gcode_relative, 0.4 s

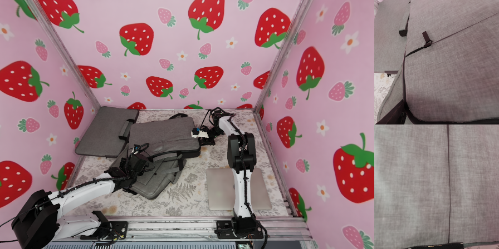R 424 -143 65, -9 66 -74, 99 13 -1, 23. L 294 211 96, 72 25 -65, -2 -92 -38, 71. Camera -92 -88 879, 63 1 -78, 0 -100 -2

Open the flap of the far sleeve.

T1 G91 G1 X3.0 Y-37.4 Z9.5 A0.0 B0.1 C-0.1 S21.8
T2 G91 G1 X8.0 Y4.4 Z23.3 A-0.9 B-5.5 C-1.7 S69.7
